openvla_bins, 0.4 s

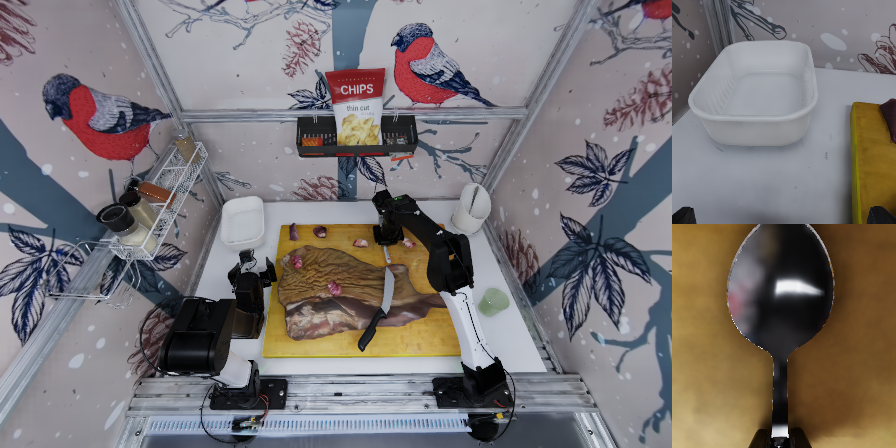R 184 77 1029, 0 54 84, 100 -7 5, 10. L -274 131 901, -25 -56 79, 97 -18 18, 85. Camera 876, -1 -65 -76

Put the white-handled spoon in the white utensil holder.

128 125 126 129 128 129 0 128 128 128 128 128 128 255
